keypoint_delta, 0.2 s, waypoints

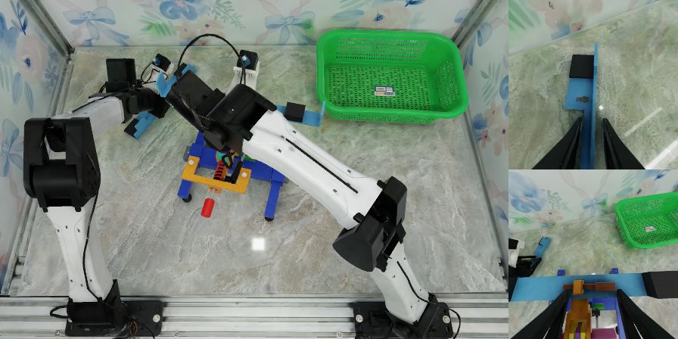R -21 609 393, 18 70 69, 97 0 -26, 66. L -247 824 574, 37 71 60, 84 1 -54, 30. Camera 844, -1 92 39, 100 1 0

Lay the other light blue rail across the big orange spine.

R500500500504500499496500501 L499499501476501514527502482
